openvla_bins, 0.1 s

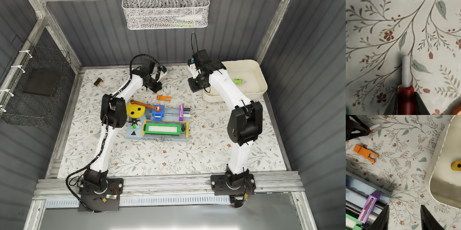R 114 -143 979, -14 11 98, 92 -37 17, 43. L -84 -168 1188, 38 11 92, 72 60 -37, 19. Camera 959, -3 -50 -86

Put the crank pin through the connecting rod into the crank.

128 128 128 128 128 128 118 129 127 129 131 130 129 0
